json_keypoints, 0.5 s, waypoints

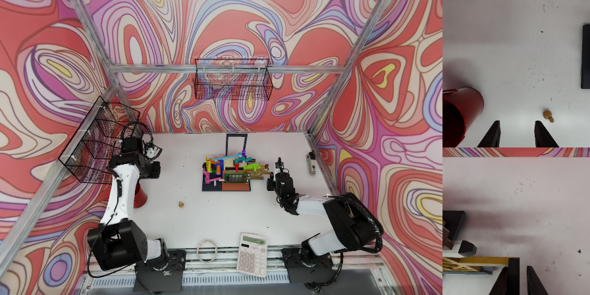R 360 -222 72, 86 0 -50, 0 -100 0, 17. L 309 347 200, 40 -5 -91, -1 -100 5, 33. Camera -123 65 890, 64 -2 -77, -2 -100 1
{"right": {"points": [255.8, -221.3, 132.3, 359.6, -203.0, 71.9, 359.5, -240.2, 71.9]}, "left": {"points": [261.0, 352.8, 310.0, 309.1, 320.7, 201.6, 309.5, 373.2, 199.0]}}

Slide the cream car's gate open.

{"right": {"points": [249.3, -222.8, 132.6, 353.8, -206.0, 73.2, 353.2, -243.0, 73.2]}, "left": {"points": [260.6, 352.4, 310.0, 309.0, 320.0, 201.8, 309.2, 373.3, 199.0]}}
